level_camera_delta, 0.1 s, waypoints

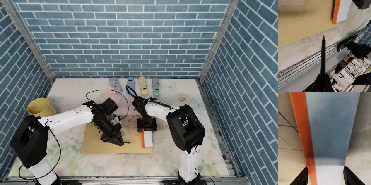R 52 829 427, 2 100 -2, 100 -2 4, 58. L -80 737 314, 59 71 -38, 79 -60 9, 7. Camera 862, 1 75 66, 100 -1 0

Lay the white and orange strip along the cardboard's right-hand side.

R502499501501502500496 L500500501500500501493
